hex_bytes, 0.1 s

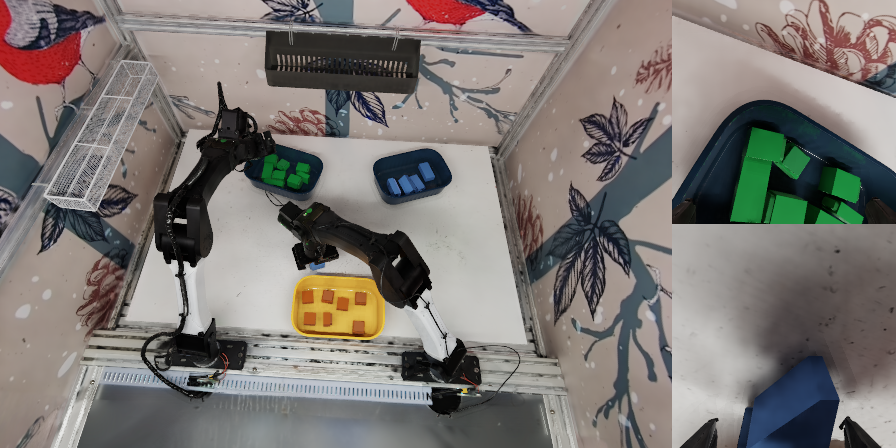R -34 948 388, 1 100 -2, 95 -1 33, 67. L -215 839 720, 20 73 66, 93 -35 11, 90. Camera 978, 2 88 48, 100 -2 0

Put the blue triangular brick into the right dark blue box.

8028017FC800800800425800800800800800800008
